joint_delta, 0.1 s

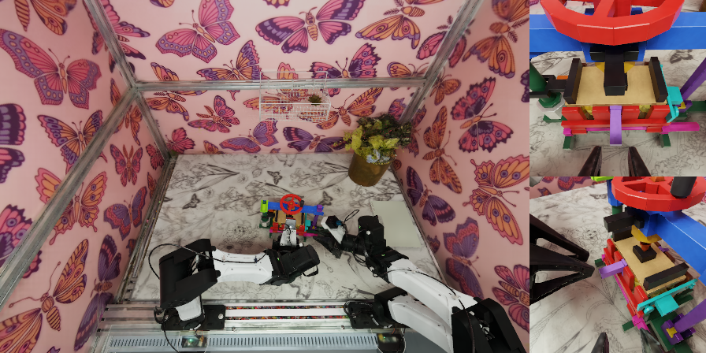R joints 18 57 16 9 -37 -21, 231 -119 120, 46 79 -41, 87 -50 0, 23. L joints -73 98 51 -8 -51 -46, 235 -14 106, 85 -13 -50, -16 -99 -2, 24. Camera -120 61 885, 63 1 -78, -1 -100 -2

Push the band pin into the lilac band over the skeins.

R500500500500500500501 L487478502471475482499
